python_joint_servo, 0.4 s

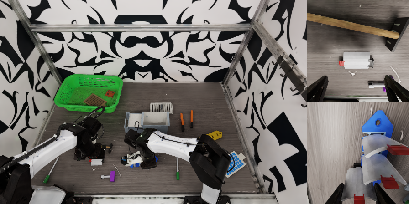R joints 57 102 71 -59 0 -43, 171 -41 55, -1 -1 -100, 99 17 -1, 44. L joints -22 80 49 -58 1 -23, 198 219 60, -1 -1 -100, 2 -100 1, 87. Camera -108 -57 884, 62 -1 -79, -1 -100 1
right.servo_j([0.990, 1.788, 1.240, -1.029, 0.002, -0.755])
right.gripper.move(0.044)
left.servo_j([-0.386, 1.395, 0.863, -1.010, 0.010, -0.401])
left.gripper.move(0.087)

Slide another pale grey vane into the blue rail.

right.servo_j([0.985, 1.795, 1.246, -1.021, 0.023, -0.758])
right.gripper.move(0.000)
left.gripper.move(0.088)
